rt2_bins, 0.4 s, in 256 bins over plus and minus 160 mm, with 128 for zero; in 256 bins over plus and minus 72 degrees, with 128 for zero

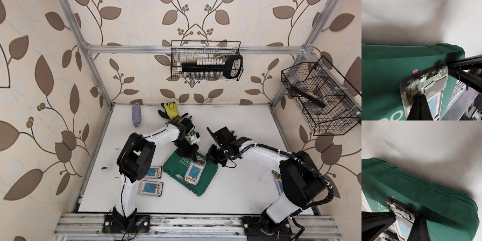R 282 -70 72, 14 47 -87, -41 -77 -48, 0. L 284 0 75, -25 -51 -82, -37 -74 57, 0. Camera -135 62 899, 63 1 -77, 1 -100 -1

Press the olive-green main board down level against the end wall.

0 130 128 128 129 127 128 255 128 128 128 128 128 128 255
